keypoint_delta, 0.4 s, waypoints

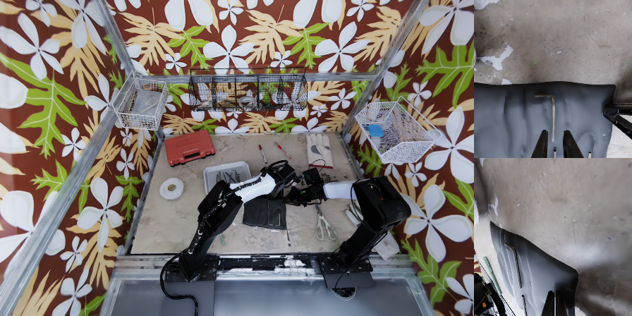R 216 875 405, -68 73 8, 72 69 -9, 0. L 140 830 409, 6 97 23, 99 -3 -12, 15. Camera 892, -1 79 61, 100 2 0

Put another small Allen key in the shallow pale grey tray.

R502511497510512498512510498 L503520501499503491490502492
